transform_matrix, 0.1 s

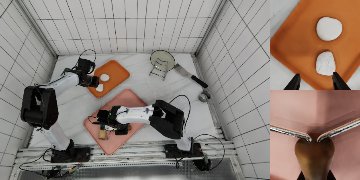R 135 23 17, 7 -10 -99, 100 2 6, 28. L 424 216 79, 44 -10 -89, -21 -98 1, 51. Camera -103 -25 847, 52 -3 -86, -4 -100 1
right matrix: -0.017 0.998 0.066 0.135 0.995 0.023 -0.100 0.023 -0.102 0.064 -0.993 0.017; gripper: 0.028
left matrix: 0.876 -0.208 0.435 0.424 -0.183 -0.978 -0.099 0.216 0.446 0.007 -0.895 0.079; gripper: 0.051

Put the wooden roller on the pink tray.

right matrix: -0.018 0.998 0.058 0.133 0.993 0.025 -0.115 0.020 -0.117 0.056 -0.992 0.017; gripper: 0.042
left matrix: 0.937 -0.146 0.318 0.441 -0.133 -0.989 -0.062 0.252 0.324 0.016 -0.946 0.079; gripper: 0.033
